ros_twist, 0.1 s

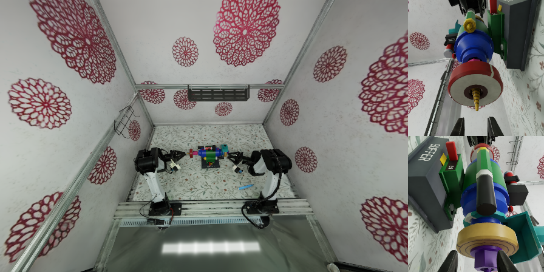R 325 -137 96, 36 93 -5, 7 3 100, 36. L 344 211 105, 25 -97 1, 16 3 -99, 22. Camera -137 65 878, 65 -1 -76, -2 -100 0

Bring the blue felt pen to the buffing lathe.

right_twist: {linear: {x: -0.112, y: -0.062, z: -0.036}, angular: {x: -0.42, y: 0.65, z: -0.28}}
right_gripper: {position: 0.037}
left_twist: {linear: {x: 0.064, y: 0.006, z: 0.162}, angular: {x: 0.01, y: -0.01, z: 0.21}}
left_gripper: {position: 0.022}
